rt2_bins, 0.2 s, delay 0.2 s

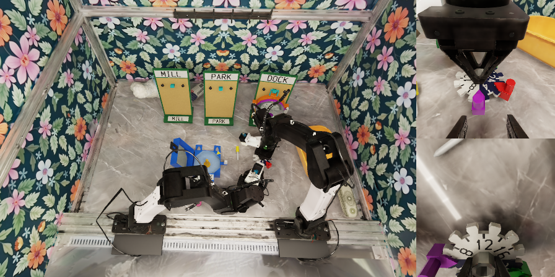R 288 -178 53, -1 -1 -100, 89 -45 0, 21. L 209 -150 66, 84 -46 -28, -47 -88 2, 36. Camera -187 37 990, 51 2 -86, 3 -100 0

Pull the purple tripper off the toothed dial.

0 128 128 128 128 128 128 227 131 126 128 128 129 128 155
